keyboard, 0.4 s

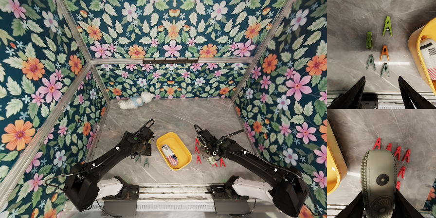R 259 790 315, 9 94 33, 94 -20 29, 54. L -136 800 312, 0 98 19, 100 0 1, 67. Camera 904, -1 77 63, 100 1 0

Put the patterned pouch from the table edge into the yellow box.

R> a50 f1 w11 q4 j2 x11 L> x1
